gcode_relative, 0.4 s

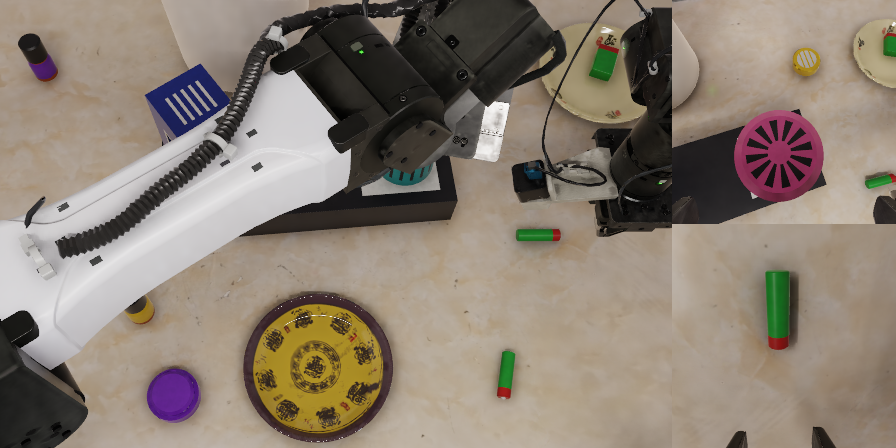R 326 -301 66, 0 1 -100, 100 0 0, 34. L 362 -88 225, 63 -16 -76, -22 -98 3, 91. Camera 3 -2 745, 41 -2 -91, -1 -100 2

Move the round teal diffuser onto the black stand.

T1 G91 G1 X0.0 Y0.0 Z0.0 A0.0 B0.0 C0.0 S34.2
T2 G91 G1 X0.2 Y0.4 Z-0.7 A0.2 B0.2 C0.1 S92.5
